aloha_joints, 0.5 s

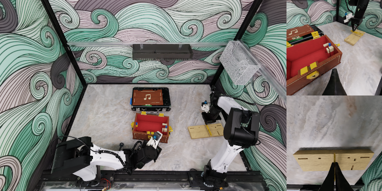R joints -13 107 74 -59 1 -19, 319 -380 58, -2 -2 -100, 10 -99 1, 3. L joints -79 86 30 25 -35 -19, 169 -40 116, 71 -58 -41, -63 -77 0, 0. Camera -139 40 871, 65 1 -76, 0 -100 0
[-1.370, 1.496, 0.524, 0.440, -0.609, -0.328, 0.00, -0.220, 1.868, 1.298, -1.033, 0.022, -0.326, 0.03]

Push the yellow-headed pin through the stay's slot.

[-1.370, 1.496, 0.524, 0.440, -0.609, -0.328, 0.00, -0.211, 1.847, 1.316, -1.052, 0.023, -0.312, 0.00]
